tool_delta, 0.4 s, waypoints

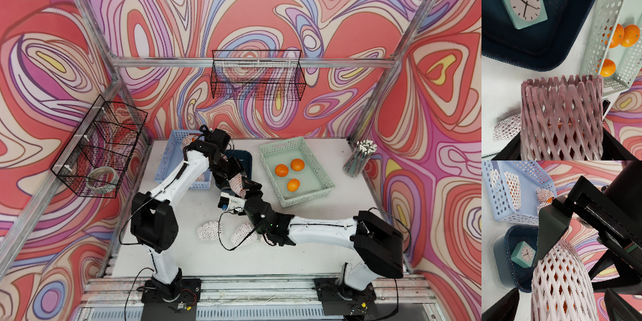R 0 687 430, -38 23 90, 31 -88 36, 81. L -14 696 475, 49 86 12, 78 -49 39, 68. Camera 885, 0 77 63, 100 0 0

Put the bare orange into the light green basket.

R498502512499501500499 L499501497499500500490
